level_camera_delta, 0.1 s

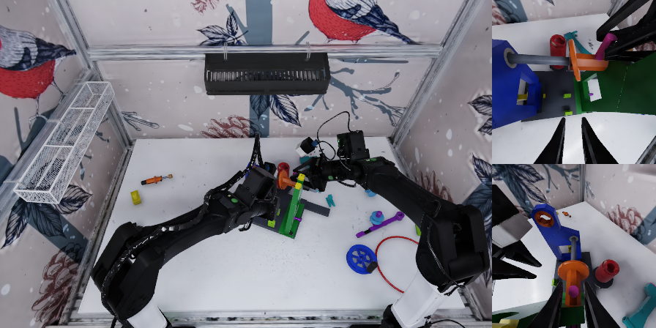R 148 671 528, -82 51 28, 38 11 92, 30. L 70 714 459, 43 72 54, 87 -18 -45, 22. Camera 876, 0 76 65, 100 0 0

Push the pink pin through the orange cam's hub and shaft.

R502497500501500500501 L499499498500500500501
